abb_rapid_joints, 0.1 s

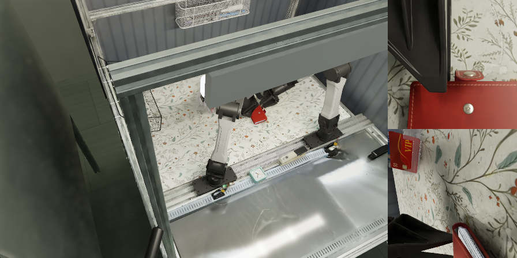R joints 6 106 47 -6 -58 31, 278 -116 51, 12 87 -48, -12 -47 -88, 36. L joints -41 115 72 -20 35 48, 278 -31 19, -10 -68 -73, -99 14 2, 30. Camera -483 624 1173, 55 -24 -80, -40 -91 0
T_ROB_R: MoveAbsJ [6.3,106.4,46.9,-5.7,-58.2,31.4], vmax, fine, tool0;
T_ROB_R: g_MoveTo 36.3;
T_ROB_L: MoveAbsJ [-40.9,115.5,72.1,-20.1,35.4,48.0], vmax, fine, tool0;
T_ROB_L: g_MoveTo 29.9;

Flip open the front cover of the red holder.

T_ROB_R: MoveAbsJ [4.6,109.2,46.7,-4.7,-58.7,27.3], vmax, fine, tool0;
T_ROB_R: g_MoveTo 36.0;
T_ROB_L: MoveAbsJ [-41.0,115.5,71.9,-19.5,36.2,48.2], vmax, fine, tool0;
T_ROB_L: g_MoveTo 29.3;
